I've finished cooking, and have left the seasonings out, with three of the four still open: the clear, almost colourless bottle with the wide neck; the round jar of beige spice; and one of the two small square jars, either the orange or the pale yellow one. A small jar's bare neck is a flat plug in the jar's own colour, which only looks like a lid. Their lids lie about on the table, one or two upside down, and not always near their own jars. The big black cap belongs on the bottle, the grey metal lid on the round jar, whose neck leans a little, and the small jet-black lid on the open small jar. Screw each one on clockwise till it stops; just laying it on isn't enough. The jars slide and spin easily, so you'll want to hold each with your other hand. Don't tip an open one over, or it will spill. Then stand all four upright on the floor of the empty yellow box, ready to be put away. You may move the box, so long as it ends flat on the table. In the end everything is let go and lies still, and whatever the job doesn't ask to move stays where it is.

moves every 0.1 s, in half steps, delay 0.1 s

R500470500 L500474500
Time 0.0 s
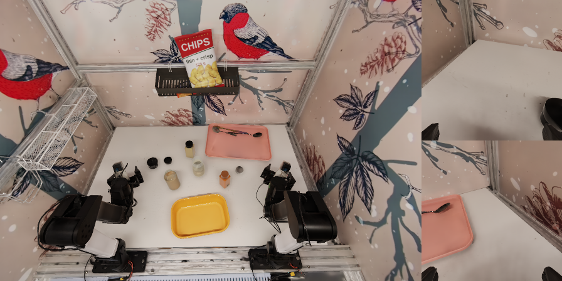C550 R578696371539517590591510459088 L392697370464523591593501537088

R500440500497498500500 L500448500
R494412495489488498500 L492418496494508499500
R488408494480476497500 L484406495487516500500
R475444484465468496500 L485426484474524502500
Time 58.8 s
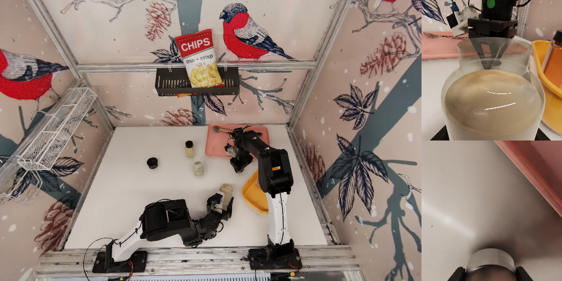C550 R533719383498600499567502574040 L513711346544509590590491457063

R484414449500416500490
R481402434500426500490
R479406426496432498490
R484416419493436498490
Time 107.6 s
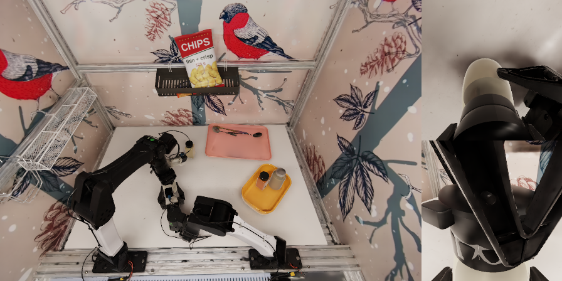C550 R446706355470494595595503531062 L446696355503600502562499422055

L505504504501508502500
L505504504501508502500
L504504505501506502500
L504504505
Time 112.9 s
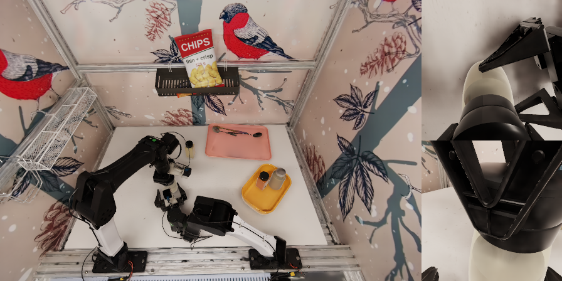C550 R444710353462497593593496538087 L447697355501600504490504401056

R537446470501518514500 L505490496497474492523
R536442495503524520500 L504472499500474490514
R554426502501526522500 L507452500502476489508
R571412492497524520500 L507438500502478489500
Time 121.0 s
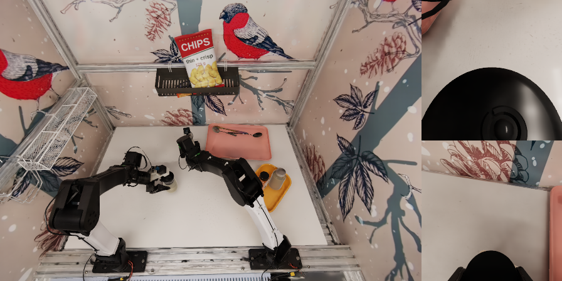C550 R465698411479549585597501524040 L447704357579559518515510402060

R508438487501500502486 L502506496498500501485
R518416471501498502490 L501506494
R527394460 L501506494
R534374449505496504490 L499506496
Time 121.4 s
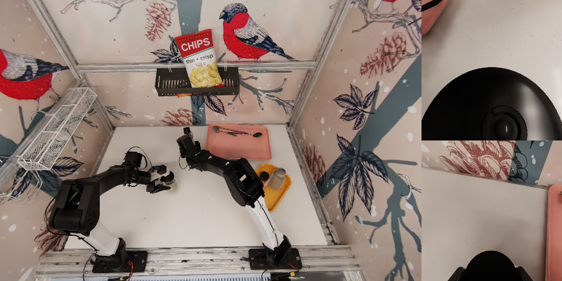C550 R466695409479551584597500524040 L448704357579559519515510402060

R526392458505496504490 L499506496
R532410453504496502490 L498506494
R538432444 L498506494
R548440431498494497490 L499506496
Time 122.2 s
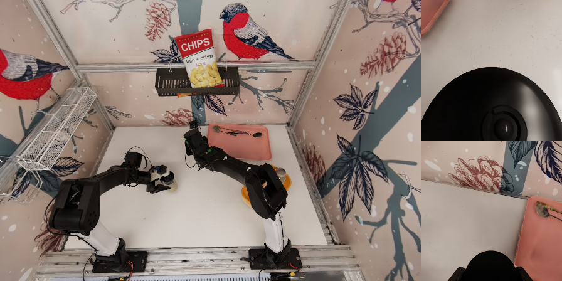C550 R477675397476548584596501527040 L448704357579559519515511402060

R540446440 L498506494
R542444439 L498506494
R548452437 L498506494
R561458424 L498506494
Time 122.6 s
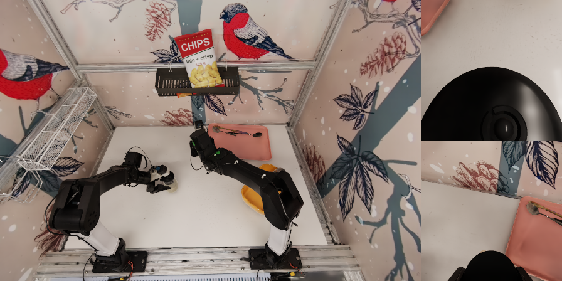C550 R483668390475547584596502528040 L448704357579559519515511402060

R547462440 L498506494
R549458438501496502490 L498506494
R555464436 L498506494
R566472425 L498506494
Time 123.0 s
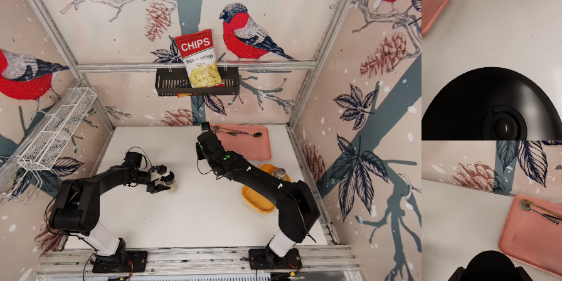C550 R490663382473547584596502529040 L448704357579559519515511402060

R551472442 L498506494
R554472442 L498506494
R560480440 L498506494
R576488431 L498506494
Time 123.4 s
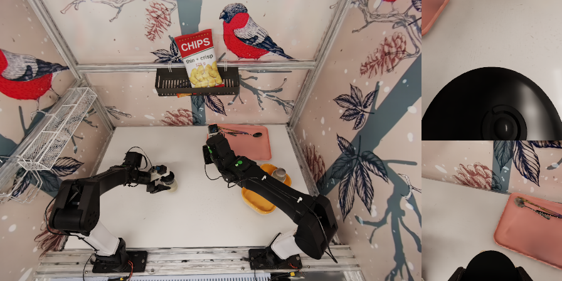C550 R497658374472546584595502530040 L448704357579559519515511402060

R562486446 L498506494
R563484448 L498506494
R565494444496502498490 L498506494
R578502434495502496490 L498506494
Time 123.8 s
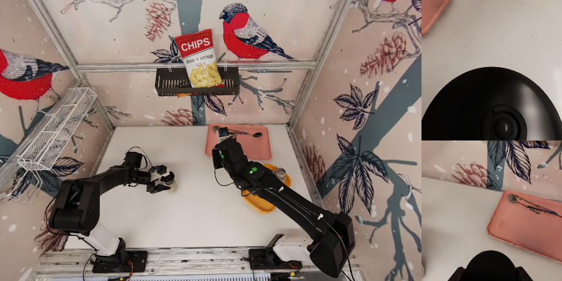C550 R506654367472546584595503530040 L448704357579558519515511402060

R562500446 L498506494
R564500449498504497490 L498506494
R570508450496506495490 L498506494
R582514443494508495490 L498506494
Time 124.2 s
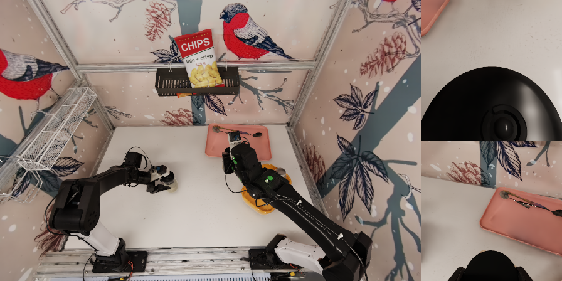C550 R516652360474546585596503527040 L448704357579558519515511402060

R567510452495506496490 L496506495
R566510455496508498490 L496506495
R570522457495512496490 L498506494
R586530451494516495490 L498506494
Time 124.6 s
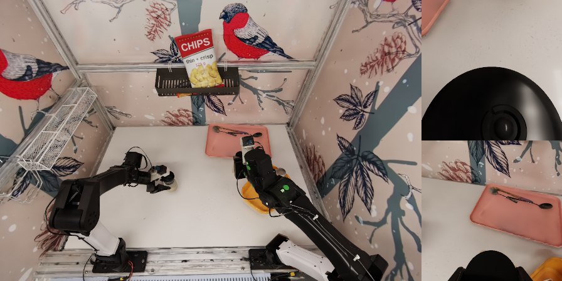C550 R526651355479546587598503522040 L448704357579558519515511402060

R566522458495512496490 L496506495
R569524466495516496490 L498506497
R573532470494520495490 L498506497
R588542471491526494490 L498504497
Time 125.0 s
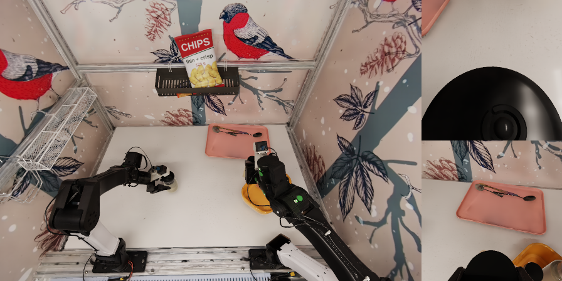C550 R538652351488546588599503512040 L448704357579558519515511402060

R564534472492518496490 L498504497
R565530476495520496490 L499504496
R563532480495522496490 L499504496
R570536483495526496490 L498504497
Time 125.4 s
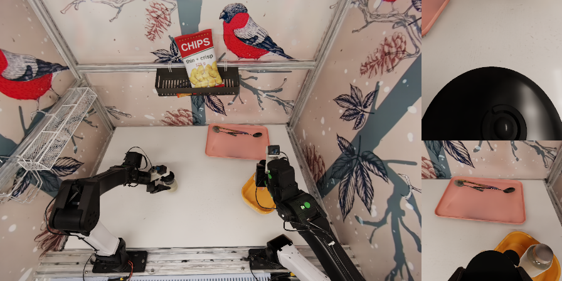C550 R549655349500548588600502499040 L448704357579558519515511402060

R555528484496520498490 L499504496
R543524488497516500490 L499504496
R536522491499514498490 L499504496
R531522492499512498490 L499504496
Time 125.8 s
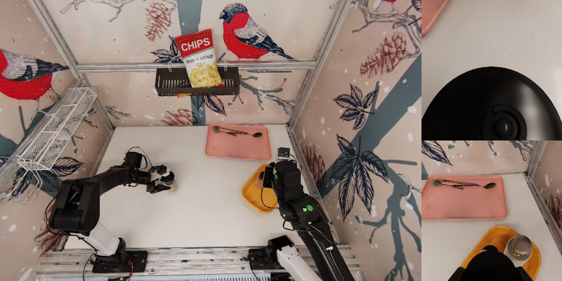C550 R557658348510549587599501488040 L448704357579558519515511402060

R527520492500510500490 L498504497
R524512495503508500490 L499504496
R519508496503508500490 L499504496
R516506498503506500490 L498504497
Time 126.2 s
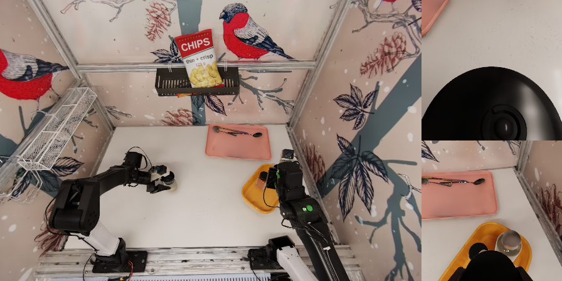C550 R562660348516551585598500482040 L448704357579558519515511402060

R516506498503506500490 L499504496
R516506498506508501490 L499504496
R510506497506504501490 L498504497
R505506496 L498504497
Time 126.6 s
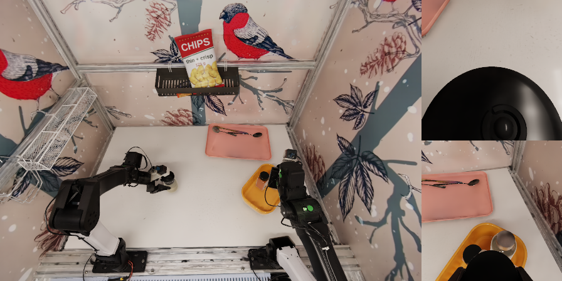C550 R564661348519550584598500478040 L448704357579558519515511402060

R503502498 L499504496
R500502497 L499504496
R500502497 L499504496
R499502496 L499504496
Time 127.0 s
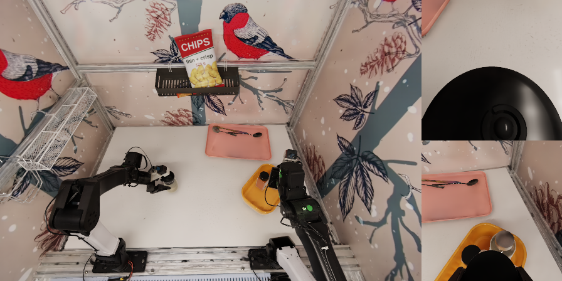C550 R565661348519550584597500478040 L448704357579558519515511402060

R499502496 L499504496
L498504497
L498504497
L499504496
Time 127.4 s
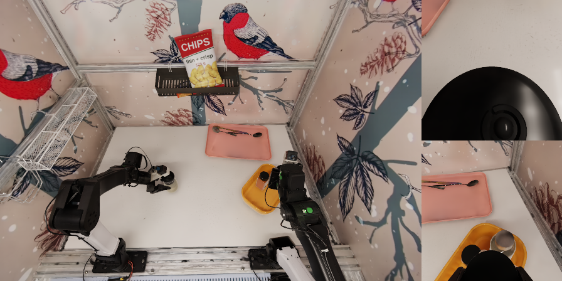C550 R565662348519549585597501478040 L448704357579558519515511402060

L499504496
L499504496
L498504497
R503530500 L498504497
R501560502 L499504496
R500556500 L498504497
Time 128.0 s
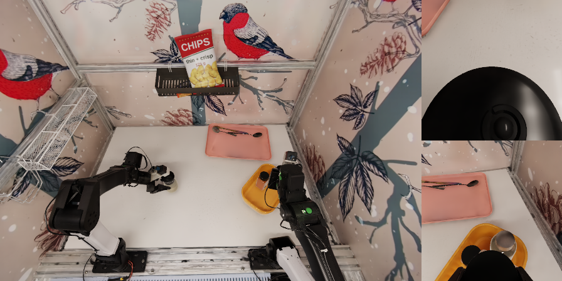C550 R565666348519549585597500478040 L448704357579558519515511402060

R500552503 L498504497
R500544507507500500490 L499504496
R502558506507500500490 L499504496
R502564503 L498504497
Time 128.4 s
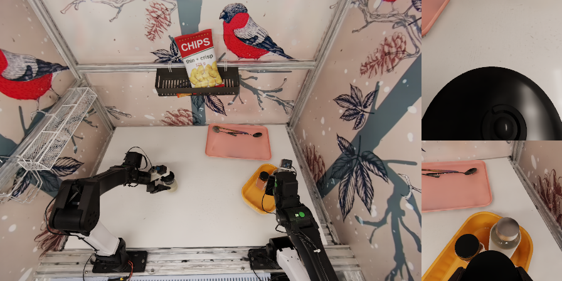C550 R565678347519551584598499478040 L448704357579558519515511402060

R503552508507500502490 L499504496
R503544508508500501490 L499504496
R502538509508500501490 L498504497
R500536507508498501490 L498504497
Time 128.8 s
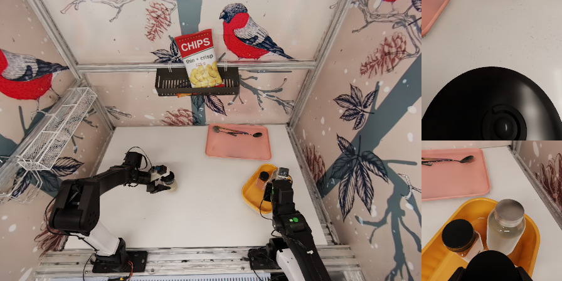C550 R565689347520551584597500477040 L448704357579558519515511402060

R500532507508498501490 L498504497
R502530506507498502490 L499504496
R500522507506498501490 L499504498
R499516508506498501490 L498504497
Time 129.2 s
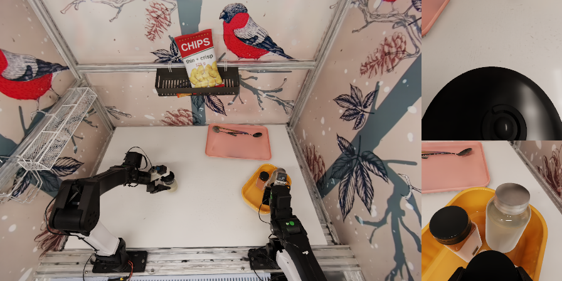C550 R566696346520550584597500476040 L448704357579558519515511402060

R496504508506496501490 L499504496
R498500507 L499504496
R498496504 L505474496
R498496504 L511444494
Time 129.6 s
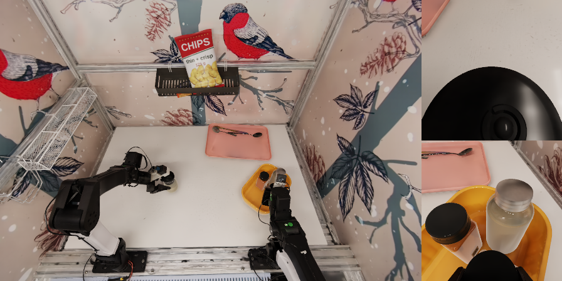C550 R566697347520548585597501477040 L448704357579559518515510402060

L510440497
R498500501500498500516 L524418502
R498500501500498500516 L541396512506496491490
R500500500500500500512 L555374516513496488490
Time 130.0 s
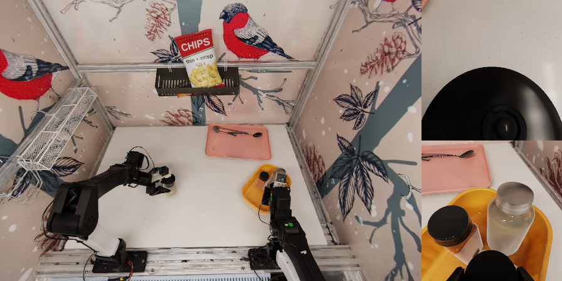C550 R566696348519547586597502478054 L449704352574567512514502401060

R499504498 L547376530520496483490
R499506496497500500515 L556368538524490479490
R499506496497500500515 L566368538524484479490
R499506496497500500509 L582362533526482478490
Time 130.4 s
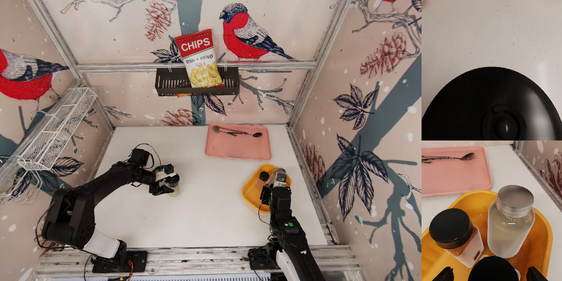C550 R566696348519546587597502478068 L455698349571570512518499402060

R499506496 L570368540529486476490
R502506496 L546380551531488474490
R500490490 L554380552531484474490
R500474483 L577370550534482475490
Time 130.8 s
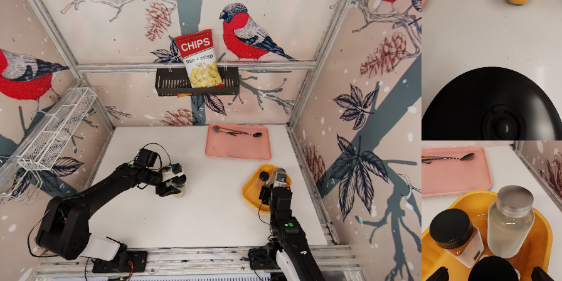C550 R566697347519547586597501478069 L461695348568572515524497403060

R499474486 L576368548537488472490
R501470494 L560368550537492470490
R500464493 L561362554536488468490
R500472493 L555366554536490468490
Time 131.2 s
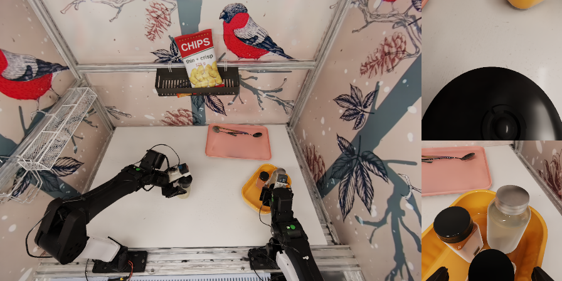C550 R566695345519548586598501478069 L467693347565574518530498404060

R500470497 L554366552538496467490
R503476500 L543370550538498464490
R501482502 L537374550538500467490
R503454498 L566364545539494466490
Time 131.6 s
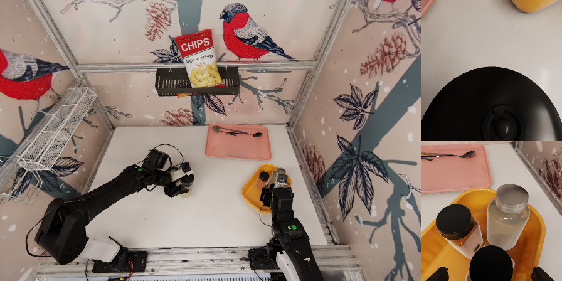C550 R565694344519549585598500478069 L469692347564574521532498405060

R503452498 L565364544539496466490
R502458499 L561372542538498467490
R504458492 L566384538531492472490
R506448485 L584388535528486474490
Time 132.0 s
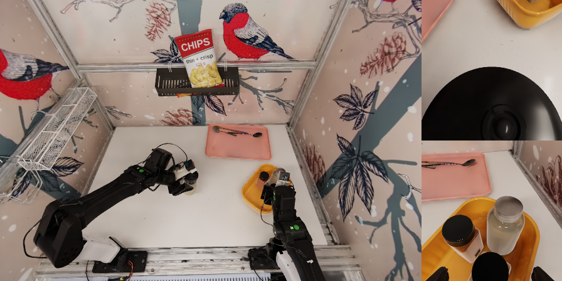C550 R566688344519547586598501478069 L474687348565571525534502406060

R506444488 L581390532528490474490
R511438492494500499500 L592390533527486472490
R520444493483498498500 L596398538524480472490
R524434495475496496500 L609400538522476473490
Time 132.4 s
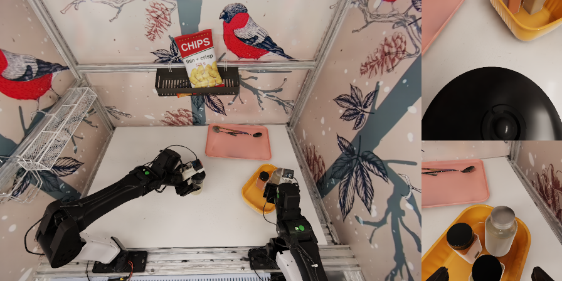C550 R568678343521548585597500476069 L483683347562572531540505408060

R512452499480492497500 L594402535523482470490
R513464500477490500500 L593400538524480469490
R518468501476492501500 L599400538524476469490
R532450509475494504500 L614398539524472469490
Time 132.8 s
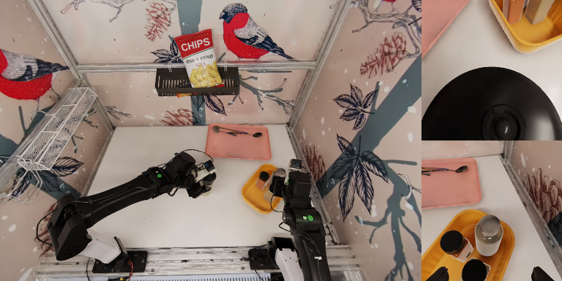C550 R573669343523557579597497474069 L494682346558573537546508412060

R516462508484492502500 L600400533522480466490
R500484503490488503500 L568402537519484466490
R503486500488488504500 L570406537519482466490
R519462506489492506500 L593404538520478467490
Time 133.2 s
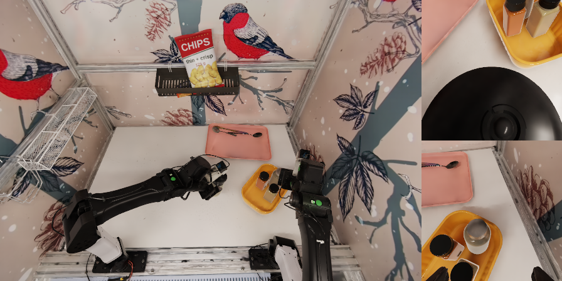C550 R577665344522563575597496475069 L502680345556572542552510415060

R536438515491494504500 L619406528519476468490
R520458517492492506500 L600412520517484470490
R519472516489488508505 L594418519514480469490
R521476514488486511505 L591422524513476470490
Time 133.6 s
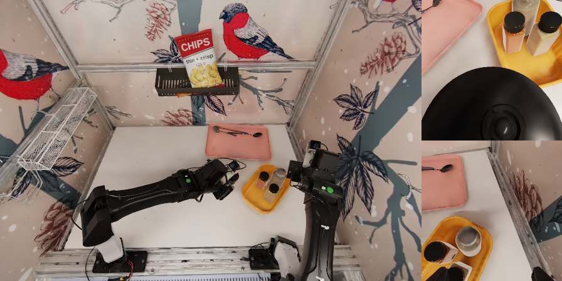C550 R583657347521567571597496474071 L515679344554570547557512418060

R537458520491488512500 L608424527514472472490
R520468517494488509500 L591426522513478470490
R499486508496486508500 L589430516513478470490
R483500500496488505500 L583434520511478472490
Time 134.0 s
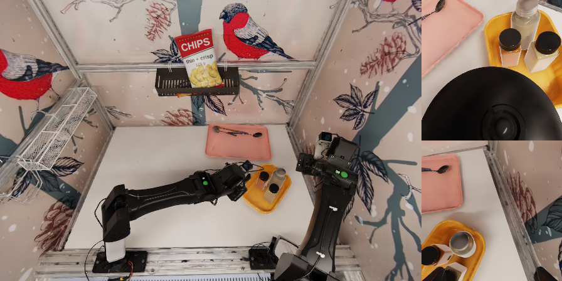C550 R590652350519570569597499475074 L527679343549569553564513424060

R484500499498490504500 L589432526513476470490
R488496501500492503500 L582434523511480472490
R492496503501494504500 L570438517510482473490
R494496505 L559436518510484473490
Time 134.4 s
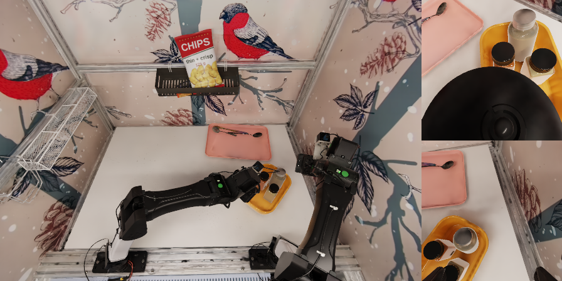C550 R589652350516571569598500478074 L536679344545568558569514429060

R497498502 L553436520510484473490
L547438520511486474490
L547438520511488474490
L543440518511490474490
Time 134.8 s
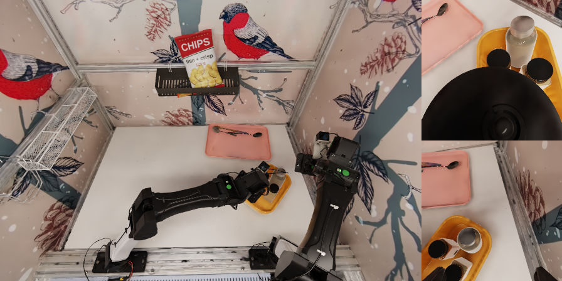C550 R588652350513571569598501480074 L540680345542568560573515433060

L543440518510490473490
L543440518510490473490
L543438518510492473490
L538436517510492473490
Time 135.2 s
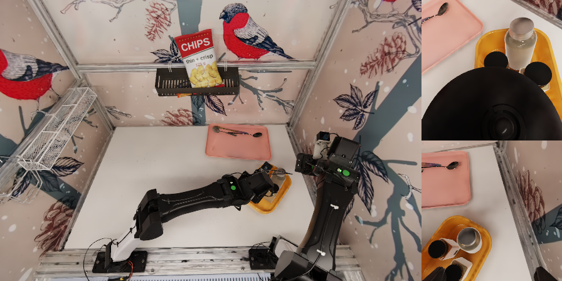C550 R588652350513571569598501480074 L543680345541568561574515435060

L532436516510494473490
L528436517511494474490
L529434518512496473490
L530434517511496472490
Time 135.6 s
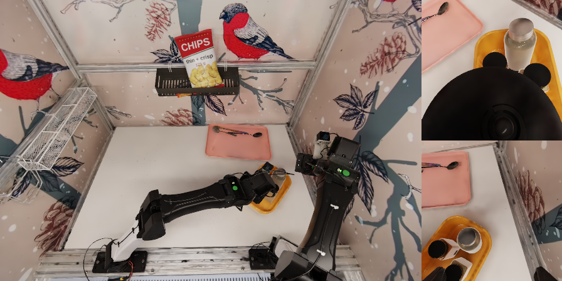C550 R588652350514571569598501480074 L543680345540568562575515435060

L530434517511496472490
L532436516510496473490
L531442514509498476490
L524458512507498480490
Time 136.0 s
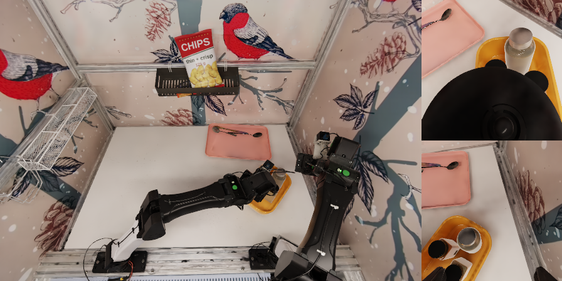C550 R588652350514571569598501480074 L544676346542565564576513436060

L516482508503500488490
L510498503
L504504502
L501506502
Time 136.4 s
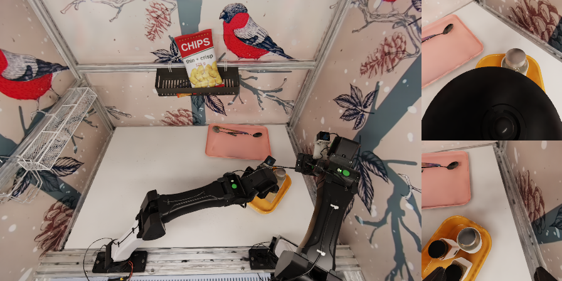C550 R588652350514571569598501480074 L547671347546559566577509437060

L500508500
L499510498
L499510498
L499510498
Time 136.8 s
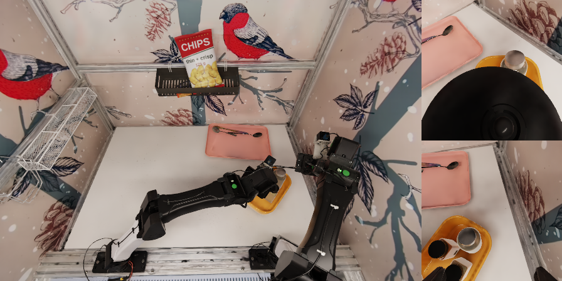C550 R588652350514571569598501480074 L547671347547559566577509437060

L499508498
L499506498
L500506497
hold
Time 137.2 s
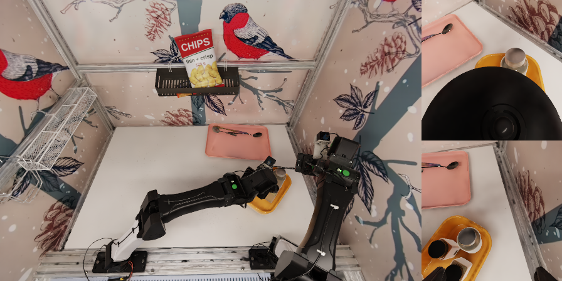C550 R588652350514571569598501480074 L547672347547560565577509437060

hold
hold
L499526496
L500552493
L498568491502498499490
